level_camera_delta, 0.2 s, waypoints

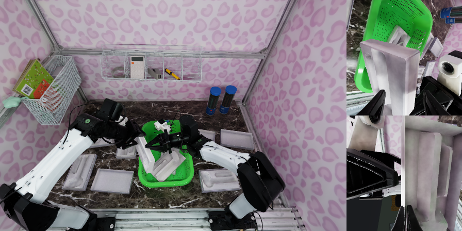R -96 608 345, -97 10 -20, 9 99 4, 1. L -138 607 382, 53 80 28, 71 -60 37, 53. Camera 876, 1 77 64, 100 -1 0

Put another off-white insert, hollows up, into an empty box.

R500500500500500500499 L504508499499502498501
